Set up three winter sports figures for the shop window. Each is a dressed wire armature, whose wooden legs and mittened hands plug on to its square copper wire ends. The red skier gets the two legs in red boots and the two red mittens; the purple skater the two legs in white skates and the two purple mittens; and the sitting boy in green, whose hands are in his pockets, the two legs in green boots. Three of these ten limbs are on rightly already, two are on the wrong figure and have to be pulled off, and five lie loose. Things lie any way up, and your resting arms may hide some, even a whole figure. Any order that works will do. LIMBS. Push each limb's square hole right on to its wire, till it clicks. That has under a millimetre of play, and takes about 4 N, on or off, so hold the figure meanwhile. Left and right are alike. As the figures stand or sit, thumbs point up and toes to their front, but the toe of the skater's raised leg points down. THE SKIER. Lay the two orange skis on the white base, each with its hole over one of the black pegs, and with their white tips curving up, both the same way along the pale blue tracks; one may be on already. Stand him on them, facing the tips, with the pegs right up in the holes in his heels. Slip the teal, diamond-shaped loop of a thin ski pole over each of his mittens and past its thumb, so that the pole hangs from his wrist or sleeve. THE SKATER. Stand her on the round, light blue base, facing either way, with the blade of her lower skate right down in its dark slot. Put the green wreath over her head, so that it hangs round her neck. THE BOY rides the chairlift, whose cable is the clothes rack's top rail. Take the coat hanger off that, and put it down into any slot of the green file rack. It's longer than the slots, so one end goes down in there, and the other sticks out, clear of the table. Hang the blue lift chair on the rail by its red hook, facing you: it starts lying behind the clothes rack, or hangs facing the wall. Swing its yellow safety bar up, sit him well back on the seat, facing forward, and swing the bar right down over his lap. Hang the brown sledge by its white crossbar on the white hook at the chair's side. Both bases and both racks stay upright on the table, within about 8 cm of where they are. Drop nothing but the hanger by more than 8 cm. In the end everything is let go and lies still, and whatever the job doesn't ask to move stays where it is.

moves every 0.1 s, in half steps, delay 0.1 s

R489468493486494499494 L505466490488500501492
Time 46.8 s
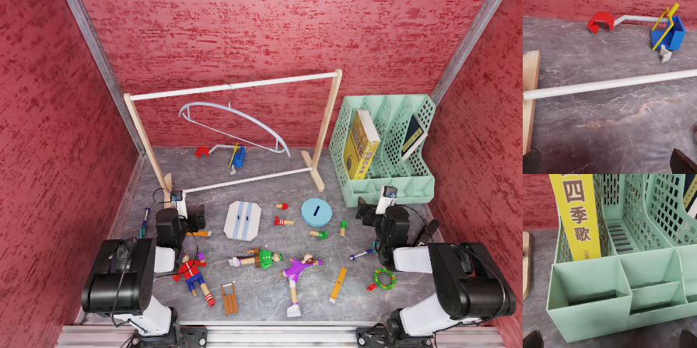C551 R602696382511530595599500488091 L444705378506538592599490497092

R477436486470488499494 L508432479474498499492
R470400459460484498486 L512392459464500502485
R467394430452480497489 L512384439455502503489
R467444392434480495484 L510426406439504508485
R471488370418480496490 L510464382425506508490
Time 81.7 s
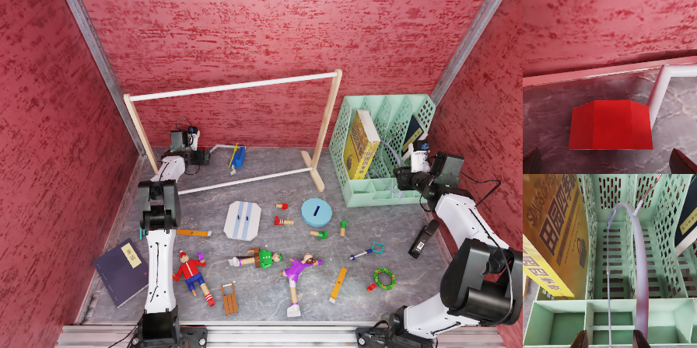C551 R619673396494555583600501507029 L440717452517565574598494483091

L508516505
L509514507
L511516507
L512514501
L510512497
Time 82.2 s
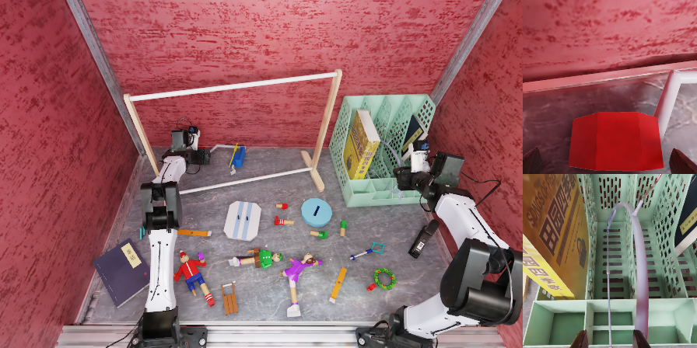C551 R619673396494555583600501507029 L439719454517565574598494483091

L511508495
L511504495
L511504495
L511504495
L507504495
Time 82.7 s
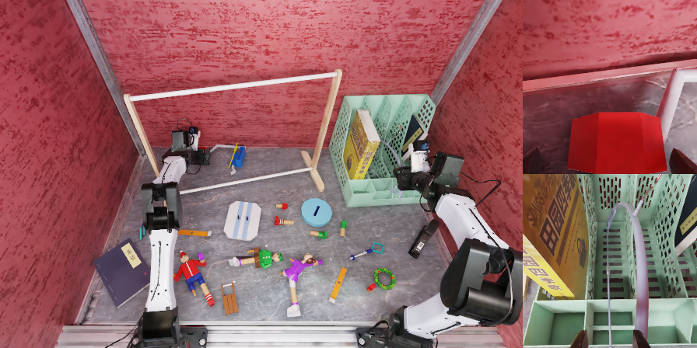C551 R619673396494555583600501507029 L439720454517566574598494483091

L506502497
L504500498
hold
hold
L498496502
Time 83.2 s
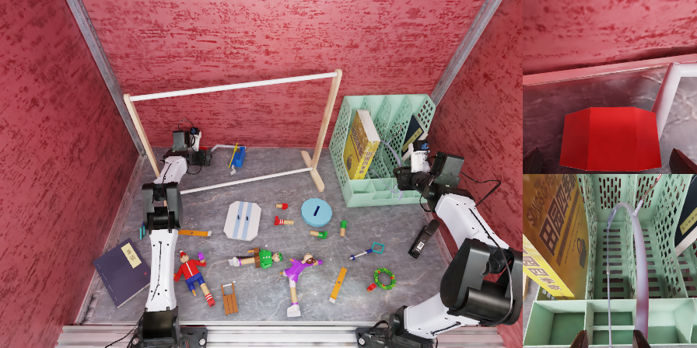C551 R619673396494555583600501507029 L440720453517567572598493483091

L498496502
L498496502
hold
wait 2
L500498500500498498460
L500500500500498498460
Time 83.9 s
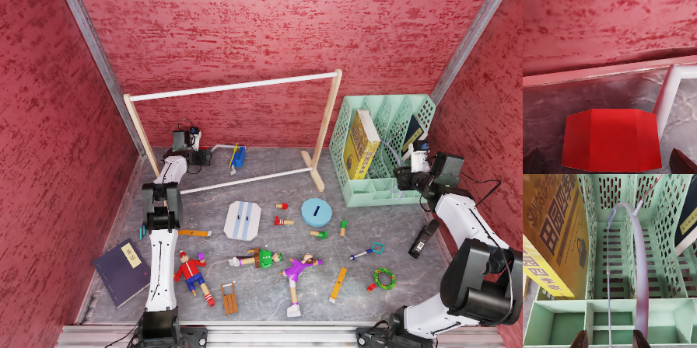C551 R619673396494555583600501507029 L440720454517567573598493483082

L500500500500500500460
L498500500500500500460
L498500500500500500460
L500500500500500500460
hold
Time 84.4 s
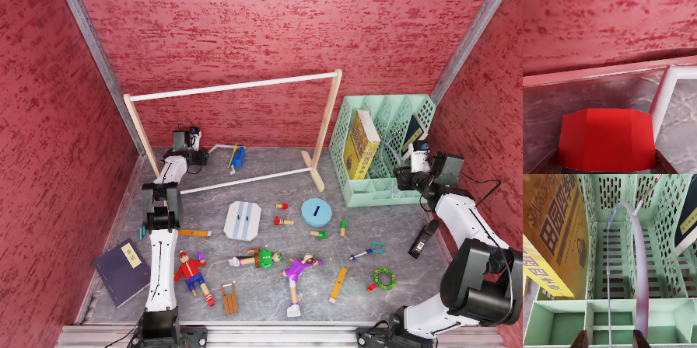C551 R619673396494555583600501507029 L441720454517567573598493483063

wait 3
L499478494
L499456488
L505424472502502502490
L510392457502504504490
L533366451511514513490
L556342464526526523490
L554358483528524519490
L567352491538530522490
